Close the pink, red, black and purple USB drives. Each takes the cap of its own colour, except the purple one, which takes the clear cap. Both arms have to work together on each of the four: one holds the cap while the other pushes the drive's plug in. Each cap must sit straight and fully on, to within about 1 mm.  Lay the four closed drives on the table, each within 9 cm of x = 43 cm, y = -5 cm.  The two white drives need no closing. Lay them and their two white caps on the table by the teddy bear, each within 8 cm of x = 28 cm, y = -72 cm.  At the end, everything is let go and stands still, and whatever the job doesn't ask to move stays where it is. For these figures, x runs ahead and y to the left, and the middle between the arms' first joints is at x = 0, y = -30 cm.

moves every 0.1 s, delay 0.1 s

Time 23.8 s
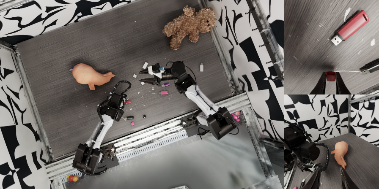C588 R497782279401507488490515598034 L462841233497600496585500447017

L504507501
L503506500
L503505500
L503503500
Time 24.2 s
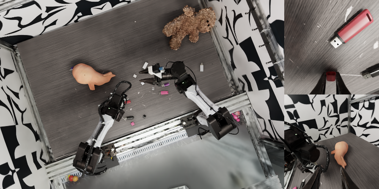C588 R497782279401507488490515598034 L462843233497600496585500448017

L503502500
L503502499
L503501499
L503500499
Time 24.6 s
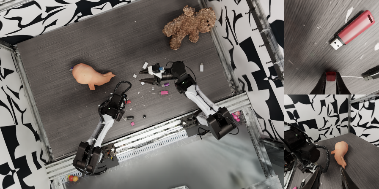C588 R497782279401507488490515598034 L462843233498600497585500448017

L503500498
L503500498
L503500498
L503500498
L502500498
L502500499
hold
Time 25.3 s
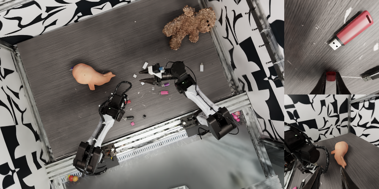C588 R497782279401507488490515598034 L463843233498600497585500448017

hold
L501500500499500500514
L501500500499500500512
L501500500500500500508
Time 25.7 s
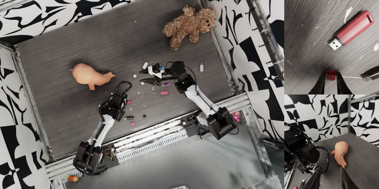C588 R497782279401507488490515598034 L463844233498600496586500448024

L501498500
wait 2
L501488500
L501477500
L504467504500505500513
L508458511502510499513
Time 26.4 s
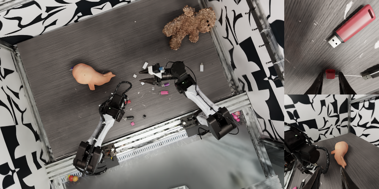C588 R497782279401507488490515598034 L462842232497600494586500448031

L514460517502521499507
L517466517501531499500
L518477517500537500500
L518488516498540501500
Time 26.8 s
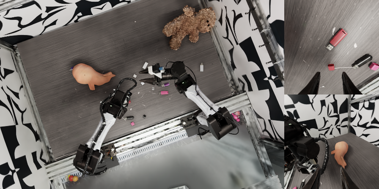C588 R497782279401507488490515598034 L467832239498600499575501434040

L519499515497542502500
L520503517498542501500
L518509515500537500500
L515514513500532500500
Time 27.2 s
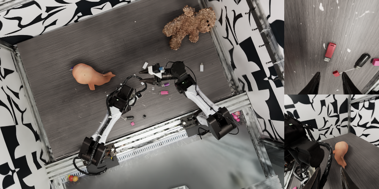C588 R497782279401507488490515598034 L473832244496600497545499411040

L510510510501521499500
L507503509502513499500
L505496509503507498500
L504494508503505498500
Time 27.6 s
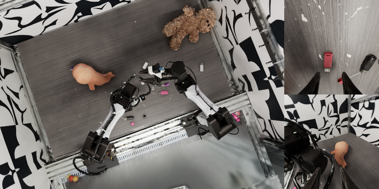C588 R497782279401507488490515598034 L475837246494600496527497404040

L504494507503504498500
L504494506502503498500
L503494506502502499500
L503494505
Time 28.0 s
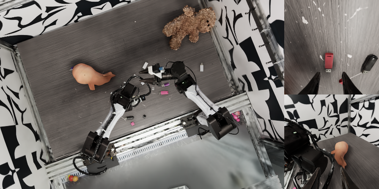C588 R497782279401507488490515598034 L475837246495600496525498403040

L503494505
L503494505
L503494505
L503494505
L503495504
L502497502
hold
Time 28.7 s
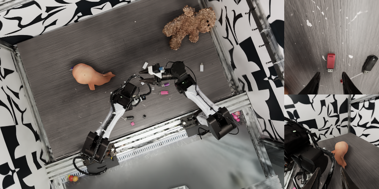C588 R497782279401507488490515598034 L476836247495600498524499403040

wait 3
L501506501500503500500
L501511501500505500500
L501513501500505500500
L501516500499504500500
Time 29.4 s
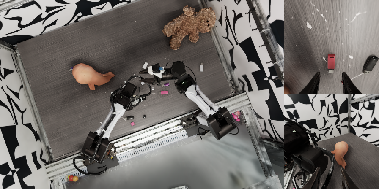C588 R497782279401507488490515598034 L476836248496600499521500402040

L499518498
L498518496
L498518495
L498517496
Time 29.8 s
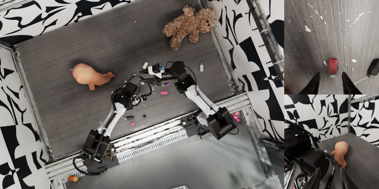C588 R497782279401507488490515598034 L476839249496600500519500402040

L498517496
L498516496
L498515496
L498512496
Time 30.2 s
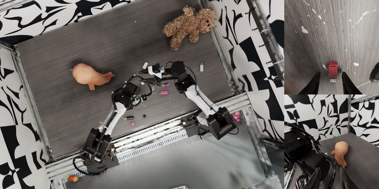C588 R497782279401507488490515598034 L476842249496600500518500402040

L498510495
L498509495
L497509494
L497509494
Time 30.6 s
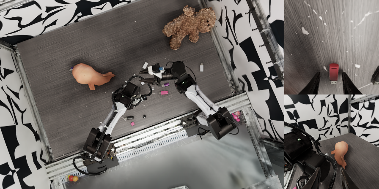C588 R497782279401507488490515598034 L477842249496600500518501402040

L497509494
L497509494
L497509494
L497509494
L498508495
L499504497
L500502499
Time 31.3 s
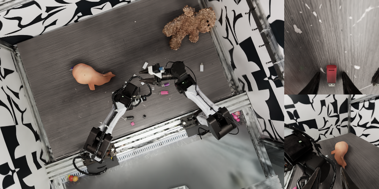C588 R497782279401507488490515598034 L476844248495600499518499402040

L500502499
L500502499500500500494
L500502499500500500494
L500502498500500500488
L499502498499500500488
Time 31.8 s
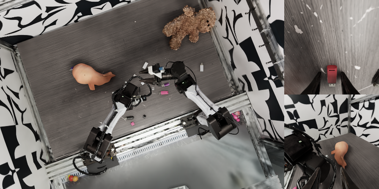C588 R497782279401507488490515598034 L476844248496600499518500402033

L499502498499500500488
L499502498499500500488
L499502498499499500488
L499502498499499500490
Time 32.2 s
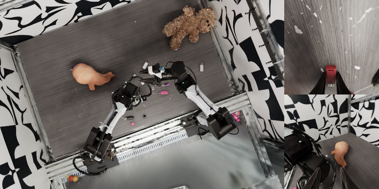C588 R497782279401507488490515598034 L476844248496600499518500402017

L499502498499499500491
L499502498499499500494
L499502498499499500494
L499491498499499500504
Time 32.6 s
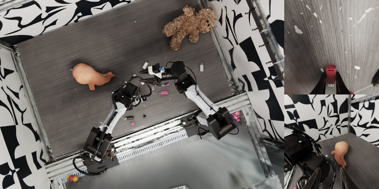C588 R497782279401507488490515598034 L476844248496600499518500402016

L499480498
L497469502501496498500
L496458508503492496500
L491451519508483490500
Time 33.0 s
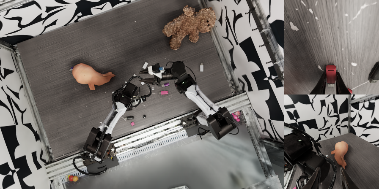C588 R497782279401507488490515598034 L476842247495600496519497402017

L484447526512475486500
L479450528513469483500
L478455528514468482500
R493501502493501497507 L479460527514468481500
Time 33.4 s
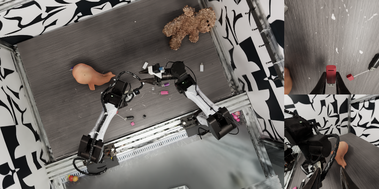C588 R497782279401507488490515598034 L469831253505600505541503409017

R486503504486502495507 L478464526514468480500
R476507507476503490500 L475464526515468480500
R469515512468506486500 L474462527517468479500
R465525513462508482500 L472460527518469479500
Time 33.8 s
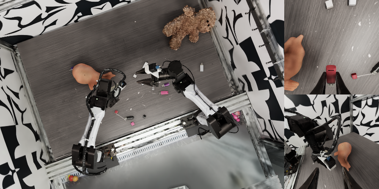C588 R492779279401509485488524596041 L459824258516597519569503428016

R465531511459510479500 L471458527520469479500
R466534508459511478500 L468456525521470479500
R467535506460513477500 L466455523522471479500
R469538502461514475500 L464452521523471479500
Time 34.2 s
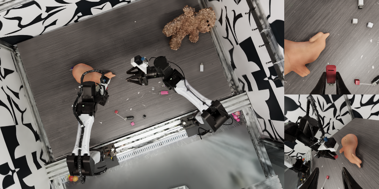C588 R480784280403521485499556583041 L447817263522590538589497454016

R470540500462515474500 L462449520524472479500
R472542496463516472500 L460447516526473479500
R474544494464516471500 L458445512527474479500
R477546490466518470500 L463448508526478482500
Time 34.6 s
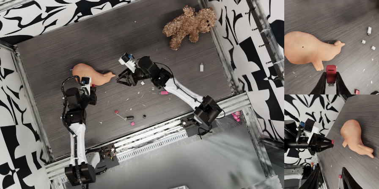C588 R469790277408537485521578559041 L434809264522577559598485483016

R479548487467519469500 L469450507524482485500
R483550483469520467500 L483459508519489490500
R485551481471521466500 L493467508515495495500
R490552478474522465500 L499473507511499498500
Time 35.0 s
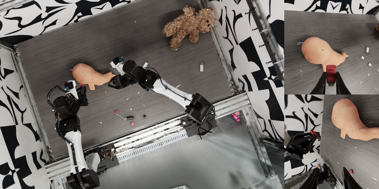C588 R459799270418555483548582531041 L424802264518565574596473500017

R494553475476523464500 L500476506510500500500
R500553473479524462500 L500477505509500501500
R504553471482525461500 L499477505509500501500
R510554470486526460500 L499478505509500501500
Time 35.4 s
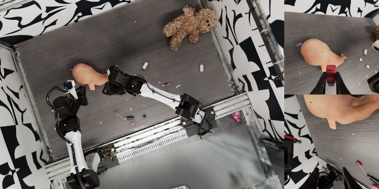C588 R453808260434573481574567504041 L424801265519563575596471500017

R515554468489527459500 L499478505509500502500
R522554467493528458500 L499478504509500502500
R527553468497529458500 L499479504508500502500
R534552468502530458500 L499479504508500502500
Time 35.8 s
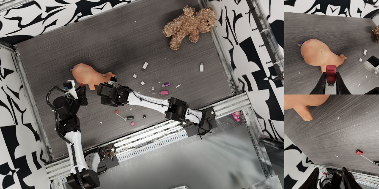C588 R452818247457589484590540481041 L425801265519563575596471500017

R539550469506530458500 L499479504508500502500
R541548477509527463500 L499479504508500502500
R541546485511523467500 L499479504508500502500
R536535498509517475500 L499480504508500502500
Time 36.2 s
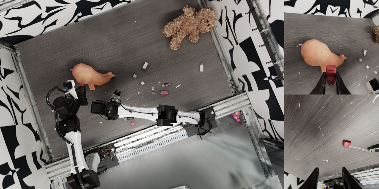C588 R456829233482598493591514462041 L425800265519562576596472500017

R527524508507512482500 L499485503506500501500
R521515512506508488500 L499491503504500500500
R517512511505505490500 L499495502
R517513510504503490500 L499497502
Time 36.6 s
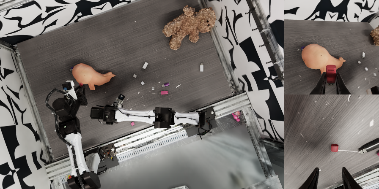C588 R460833231492600498588506454041 L425797266518558579596473498017

R516512509504502491500 L499497501
R516513509504502491500 L499498501
R516513509504502491500 L499498501
R516513509504502491500 L499498501
R516513509503502491500 L499498501
R516513509503502491500 L499498501
R516513509503502491500 L499498501
R516513508503502491500
R516513508503502491500
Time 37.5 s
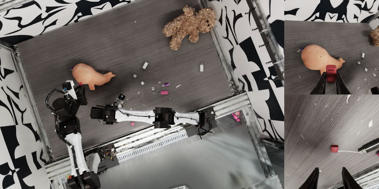C588 R460833232492600499588506453041 L425796266518558580596472498017

R516513508503502491500
R516513509503502491500
R516513509503501491500
R514512507503501491500
R513512507503501492500
R512512507503501493500
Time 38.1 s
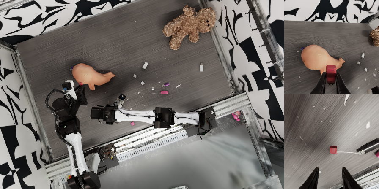C588 R461833232494600499588505452041 L425796266518558580596472498017

R512511507502501493500
R512511507502501493500
R512511506502501493500
R512511506502501493500
R511511506502501493500
R513516508502501493500
R514520509502501493500
R515525510502501493500
R514525510502501494500
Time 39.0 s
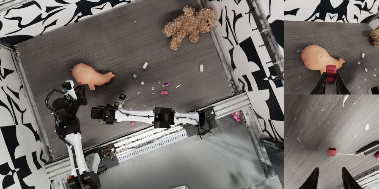C588 R462835232496600500588503452041 L424796266518558580596472498017

R511522511502501496500
R508519510502501497500
R506515509502500498500
R505512508502500498500
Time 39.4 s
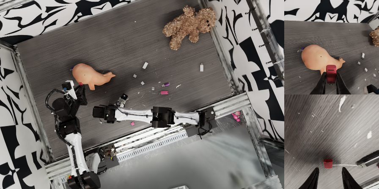C588 R464841233498600500588501452041 L424796266518558580596472498017

R506513507502500497500
R508513507502500497500
R509514507502500496500
R510514507502500496500
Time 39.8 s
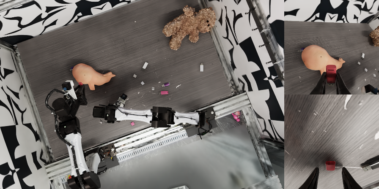C588 R463843233497600500587503452041 L424796266518557580596472498017

R509510507502500496500
R509509507502500496500
R510508507502500496500
R510508507502500495500
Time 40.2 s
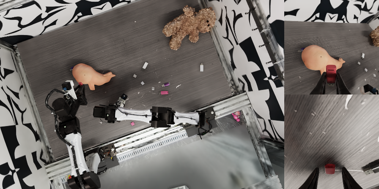C588 R463844233496600500587503452041 L424796266518557580596472498017

R510508507502500495500
R510507507502500495500
R510507507502500495500
R510507507502500495500
R510507507502500495500
R510507507502500495500
R510507507502500495500
R510507507502500495500
R511500508502500495500
R509493507501500496500
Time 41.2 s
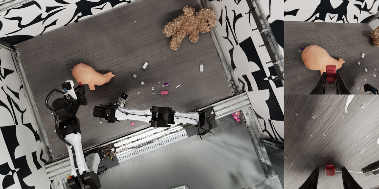C588 R463844234497600501588503452041 L424796266518557580596472498017

R507493504
R502493501
R498497499
R496500497
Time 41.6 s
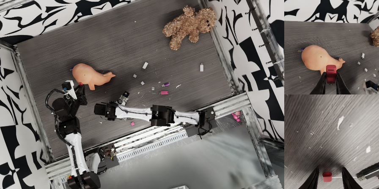C588 R467844237502600502587499451041 L424796266518557580596472498017

R496502496
R496504496
R495507496
R495507496
R495506496
R495506496
R495506496
R495506496
R495506496
R495506496
R495506496
R491500492
R487493488
R483493485499500503500
R482494485
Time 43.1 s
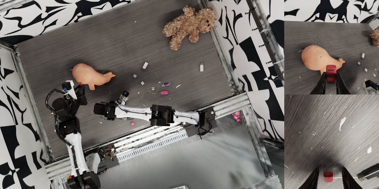C588 R465844238502600503588500452041 L424796266518557580596472498017

R487496483
R492501483
R495504486
R496505489
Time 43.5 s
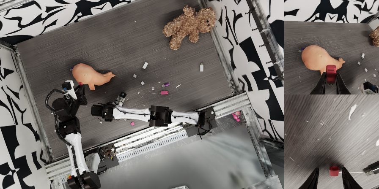C588 R462843236501600503588500452041 L424796266518557580596472498017

R495506490
R495508490
R495508490
R495507490
R495506490
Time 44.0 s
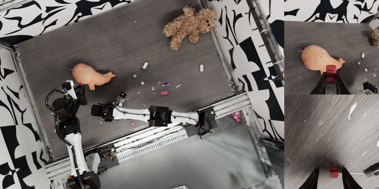C588 R463844236501600503588500452041 L424796266518557580596472498017

R495506490
R495506490
R495506490
R495506490
R495506490
R495506490499500502494
R495506490499500502494
R496506489499500501488
R497506489498500501488
R498506488498500500488
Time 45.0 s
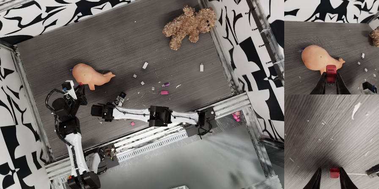C588 R462844236500600504588502452029 L424796266518557580596472498017

R499506488498500500488
R499506488498500500488
R499506488498500500490
R499506488498500500491
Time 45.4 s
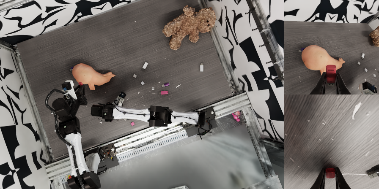C588 R462844236500600504588502452016 L424796266518557580596472498017

R499506488498500500494
R499506488498500500494
R499495488498500500504
R499484489
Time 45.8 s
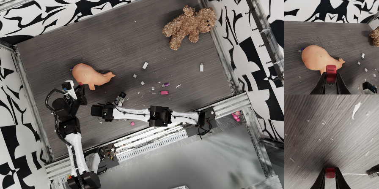C588 R462844236500600504587502451016 L424796266518557580596472498016

R490474492496498504500
R480465496494496509500
R470459506491490518500
R466459515488483524500
